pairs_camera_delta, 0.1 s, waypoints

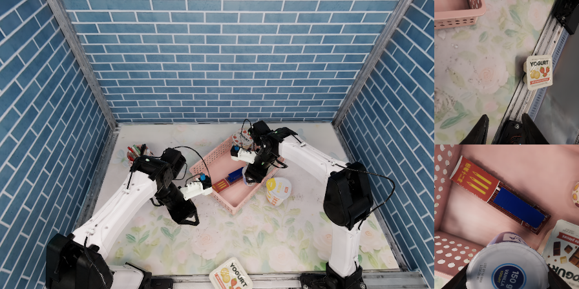R 135 110 903, -24 53 81, 40 -71 59, 71. L -74 224 712, 47 69 55, 45 35 -82, 39. Camera 874, 1 -64 -77

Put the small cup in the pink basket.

R: position x=+1 y=+14 z=+21 rotation rx=-0.1 ry=+0.5 rz=+0.1 grip=-12 | L: position x=+0 y=+0 z=+0 rotation rx=+0.0 ry=-0.3 rz=+0.2 grip=+1
